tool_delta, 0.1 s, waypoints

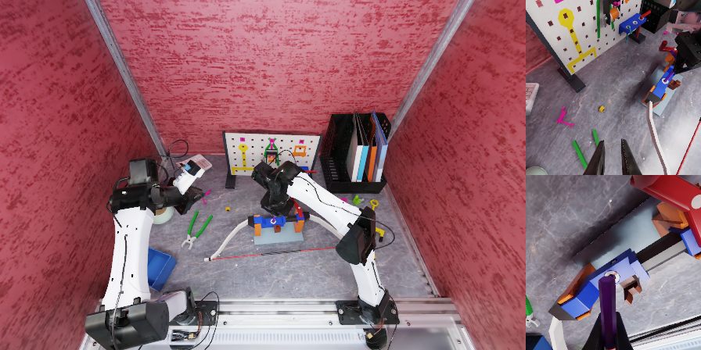R 55 714 402, -4 100 6, 87 7 -49, 8. L -193 584 400, 55 64 54, 70 0 -71, 17. Camera 879, 1 77 63, 100 -2 0

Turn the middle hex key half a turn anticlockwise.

R500499501500500417492 L500500499501500500499
